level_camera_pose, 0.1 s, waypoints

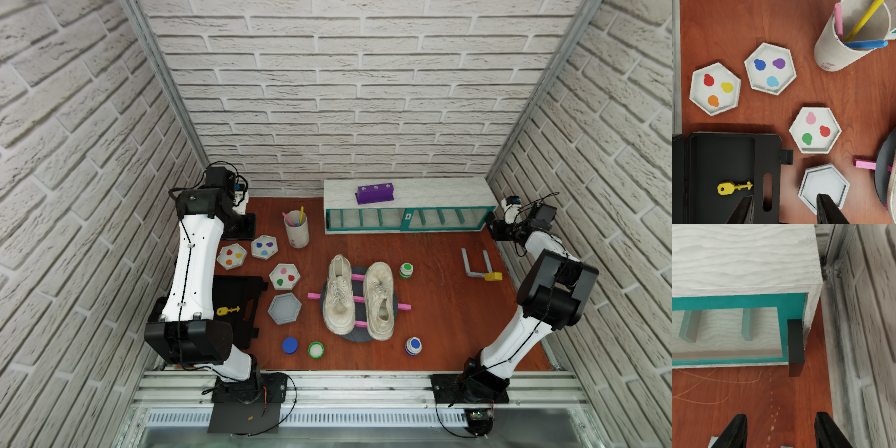R 570 758 599, -2 66 75, 100 2 1, 39. L -253 599 449, 0 92 40, 100 0 1, 38. Camera 879, 0 78 63, 100 0 0
R643690400498566575600502501039 L437650362500592540600500501038

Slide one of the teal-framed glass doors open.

R645689404498559581600500503038 L437650362499591541600500501038
